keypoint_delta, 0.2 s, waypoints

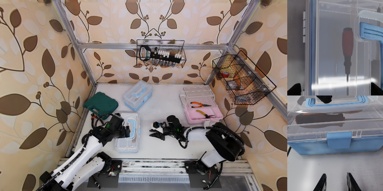R 52 806 324, -90 43 4, 7 5 100, 25. L -143 759 314, 19 88 43, 98 -21 0, 89. Camera 882, 0 77 64, 100 0 0

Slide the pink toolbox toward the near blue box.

R521494493496497546513504533 L496475490504499501495499505
